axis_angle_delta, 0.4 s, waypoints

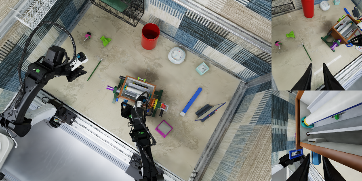R 235 -16 111, 33 72 -61, 14 -67 -73, 33. L 262 248 243, 47 -38 -80, -49 -86 12, 27. Camera 163 -126 1189, 16 9 -98, 53 -85 0

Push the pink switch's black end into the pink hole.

right position: -0.2 -3.9 4.9; rotation: -0.86 -0.33 0.39 3.3; gripper: 3.2
left position: 5.4 3.8 -3.3; rotation: 0.18 -0.16 0.97 11.9; gripper: 5.0
